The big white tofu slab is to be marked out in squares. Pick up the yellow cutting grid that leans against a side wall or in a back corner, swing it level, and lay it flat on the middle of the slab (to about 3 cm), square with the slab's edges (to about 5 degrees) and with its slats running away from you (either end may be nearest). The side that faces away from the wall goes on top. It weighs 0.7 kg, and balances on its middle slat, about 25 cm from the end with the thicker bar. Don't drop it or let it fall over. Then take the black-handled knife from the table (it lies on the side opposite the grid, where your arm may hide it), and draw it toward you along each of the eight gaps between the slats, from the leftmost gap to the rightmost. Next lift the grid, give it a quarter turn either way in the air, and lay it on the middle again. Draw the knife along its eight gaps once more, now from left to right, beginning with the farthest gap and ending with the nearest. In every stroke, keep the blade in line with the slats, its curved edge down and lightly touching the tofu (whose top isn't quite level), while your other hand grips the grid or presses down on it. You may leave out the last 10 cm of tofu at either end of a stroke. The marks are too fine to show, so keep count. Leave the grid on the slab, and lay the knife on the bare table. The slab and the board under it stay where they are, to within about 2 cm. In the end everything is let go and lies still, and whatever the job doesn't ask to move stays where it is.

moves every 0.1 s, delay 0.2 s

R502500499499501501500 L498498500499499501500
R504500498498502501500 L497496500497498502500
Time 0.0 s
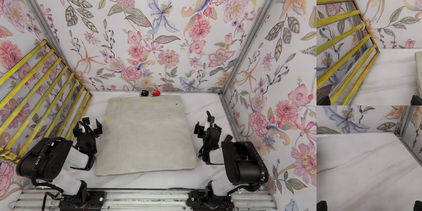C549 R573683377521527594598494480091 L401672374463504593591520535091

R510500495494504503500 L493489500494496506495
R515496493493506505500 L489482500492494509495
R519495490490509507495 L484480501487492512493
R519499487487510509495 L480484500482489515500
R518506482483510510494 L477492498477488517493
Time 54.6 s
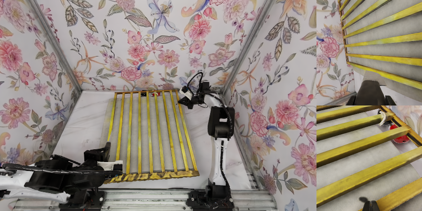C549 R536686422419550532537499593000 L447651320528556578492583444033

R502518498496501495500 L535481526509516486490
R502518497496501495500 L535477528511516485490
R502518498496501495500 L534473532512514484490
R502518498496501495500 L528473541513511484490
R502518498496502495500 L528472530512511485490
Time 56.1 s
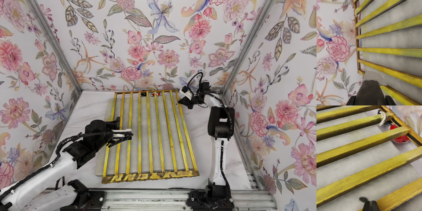C549 R536686422419550532537499593000 L450661362529546584498588453033

R502518498496502495500 L520467549515508489490
R502518498496501495500 L519463540515508490490
R502518498496501495500 L520461537516508490490
R502518498496501495500 L519465534515508491490
R502518498496502495500 L518467536514507491490
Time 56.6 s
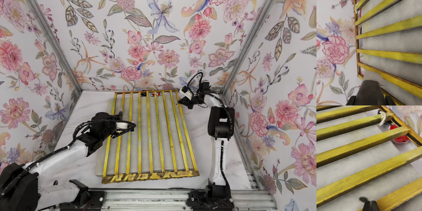C549 R536686422419550532537499593000 L451665374529545584498588453033

R502518498496502495500 L516468533513507491490
R502518498496501495500 L516469527512507492490
R502518497496501495500 L516469520511507492490
R502518498496501495500 L515472517510507493490
R502518498496502495500 L513474515509506493490
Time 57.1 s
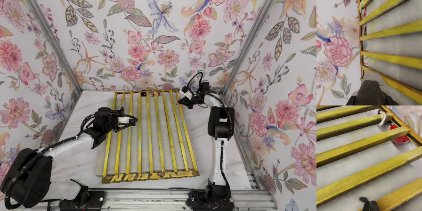C549 R536686422419550532537499593000 L452666384529543585499589455033

R502518498496502495500 L512476515508506493490
R502518498496501495500 L511478515507505494490
R502518497496501495500 L511480515507505494490
R502518498496501495500 L510482514506504494490
R502518498496502495500 L510482512506504494490
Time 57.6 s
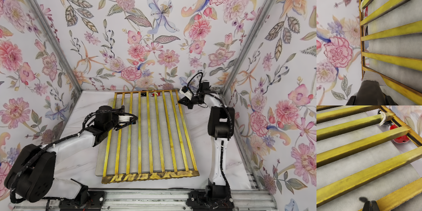C549 R536686422419550532537499593000 L452666386529543585499589455033

R502518498496502495500 L510482510506504494490
R502518498496501495500 L510482509506504494490
R502518497496501495500 L510482509505504494490
R502518498496501495500 L510481509505504494490
R502518498496502495500 L510479509506504493490
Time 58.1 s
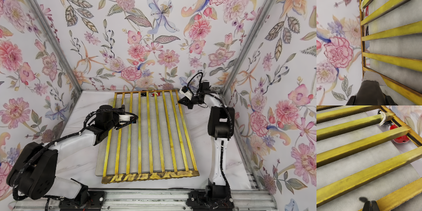C549 R536686422419550532537499593000 L452667387529544585498589455033

R502518498496502495500 L509476509507504493490
R502518498496501495500 L508478507507504494490
R502518497496501495500 L507483505506503496490
R502518498496501495500 L505488503505502497490
R502518498496502495500 L503494501503501499490
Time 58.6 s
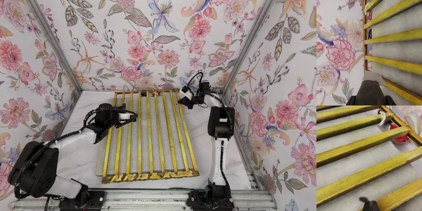C549 R536686422419550532537499593000 L453664389533541585501590457033

R502518498496502495500 L501497500
R502518498496501495500
R502518498496502495500
R502518498496501495500
R502518498496501495500
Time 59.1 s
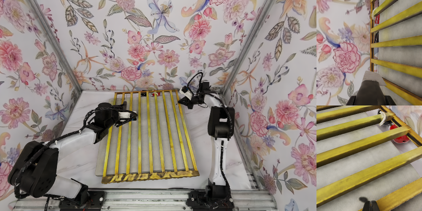C549 R536686422419550532537499593000 L454662390535537586503592460033

R502518498496502495500
R502518498496502495500
R502518498496501495500
R502518497496501495500
R502518498496502495500
R502518498496502495500
R502518498496501495500
R502518497496501495500
R502518498496501495500
R502518498496502495500
R502518498496502495500 L500511499501501499490
R502518498496501495500 L500521499502502499490
R502518498496501495500 L498533495498500499490
R502518498496501495500 L496541493494498500490
R502518498496502495500 L495540484490497502490
R502518498496502495500 L494536477488497502490
R502518498496501495500 L493537476486497503490
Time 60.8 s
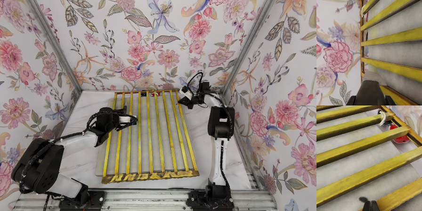C549 R536686422419550532537499593000 L453670388534539586501591458033

R502518497496501495500 L492537466485496503490
R502518498496501495500 L493537458484495503490
R502518498496502495500 L494537451484496504490
R502518498496502495500 L494537449484496504490
R502518498496501495500 L493537451485496505490
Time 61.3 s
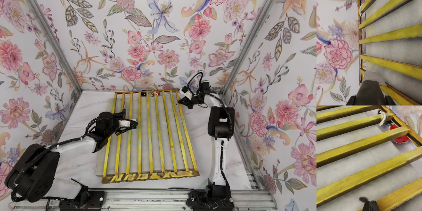C549 R536686422419550532537499593000 L453670381532539587502591459033

R502518497496501495500 L492537451485496505490
R502518498496501495500 L491537452485496506490
R502518498496502495500 L490537453485495506490
R502518498496502495500 L490536454485495507490
R502518498496501495500 L489536454486495507490
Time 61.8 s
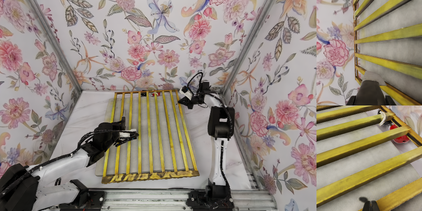C549 R536686422419550532537499593000 L454670366531540586501591458033

R502518497496501495500 L487534455487495508490
R502518498496501495500 L486533456488495508490
R502518498496502495500 L487529459488495508490
R502518498496502495500 L487525462490495507490
R502518498496501495500 L487523464491495507490
